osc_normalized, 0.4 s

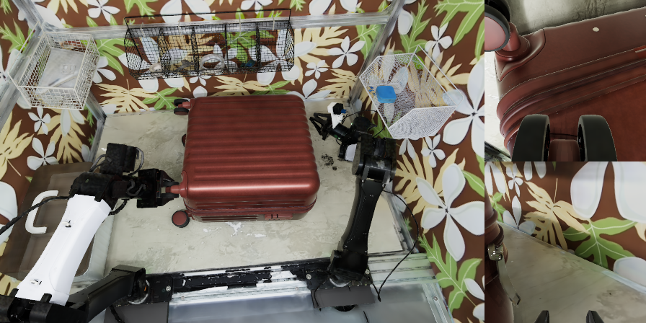R 567 -340 99, 72 70 0, 70 -72 -2, 22. L 238 183 205, 31 -48 -82, 93 -5 38, 46. Camera -112 -14 888, 53 -3 -85, -7 -100 -2

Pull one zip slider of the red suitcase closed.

[-0.163, 0.069, -0.023, 0.008, 0.038, -0.051, 0.53, 0.058, 0.033, 0.010, -0.004, -0.001, 0.009, 0.94]
